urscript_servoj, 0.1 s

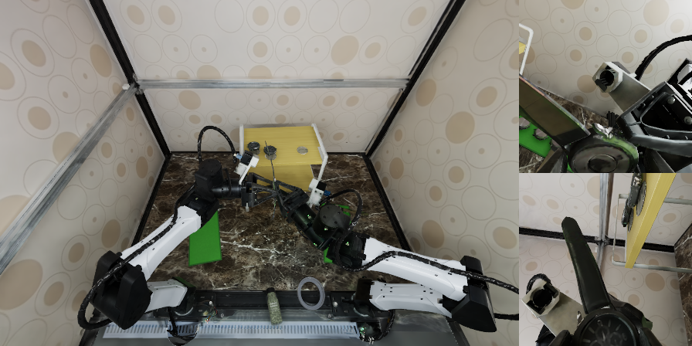R joints 64 63 46 21 27 80, 245 -6 365, 81 58 5, 11 -8 -99, 47. L joints -27 73 55 17 63 -26, 247 12 361, 1 -100 -1, -88 -1 47, 54. Camera -119 53 876, 64 0 -77, 0 -100 1
servoj([1.1112, 1.0965, 0.8092, 0.3619, 0.4746, 1.3987]) # right
rq_move(128) # right
servoj([-0.4723, 1.2767, 0.9671, 0.2921, 1.0948, -0.4569]) # left
rq_move(108) # left

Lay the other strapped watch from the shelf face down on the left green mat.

rq_move(142) # right
servoj([-0.4750, 1.2709, 0.9679, 0.2695, 1.0828, -0.4437]) # left
rq_move(136) # left
